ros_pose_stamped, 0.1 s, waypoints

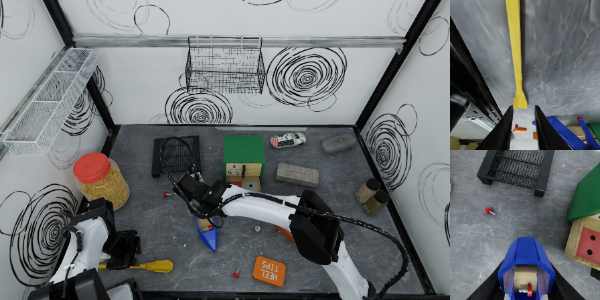R 316 138 89, 54 20 -82, 36 -93 0, 50. L 133 318 57, 0 -24 -97, 100 1 0, 34. Camera -117 58 861, 64 -1 -76, 0 -100 1
right_pose: {position: {x: 0.3156, y: 0.1379, z: 0.0891}, orientation: {x: -0.937, y: -0.174, z: -0.299, w: 0.054}}
right_gripper: {position: 0.0500}
left_pose: {position: {x: 0.1327, y: 0.3176, z: 0.0574}, orientation: {x: 0.697, y: 0.707, z: -0.086, w: 0.086}}
left_gripper: {position: 0.0336}

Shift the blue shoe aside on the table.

right_pose: {position: {x: 0.3156, y: 0.1379, z: 0.0891}, orientation: {x: -0.936, y: -0.177, z: -0.298, w: 0.057}}
right_gripper: {position: 0.0757}
left_pose: {position: {x: 0.2097, y: 0.2978, z: 0.0852}, orientation: {x: 0.688, y: 0.722, z: -0.057, w: 0.052}}
left_gripper: {position: 0.0343}
